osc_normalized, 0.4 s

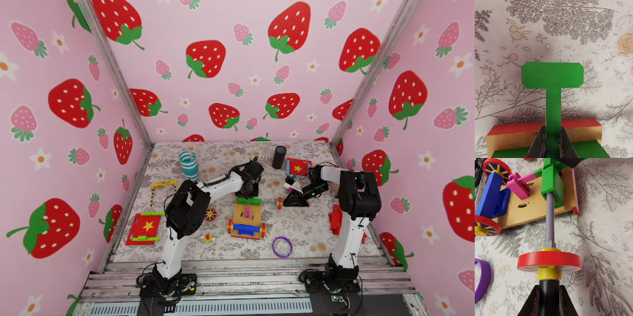R 308 -186 51, -17 80 -57, 90 -11 -43, 19. L 362 -11 53, 31 -18 -93, -13 -98 15, 12. Camera -132 66 863, 67 -2 -74, -2 -100 1

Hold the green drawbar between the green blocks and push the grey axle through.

[-0.001, 0.128, 0.006, 0.018, 0.012, -0.011, 1.00, -0.007, -0.030, 0.009, -0.016, 0.003, -0.013, 1.00]
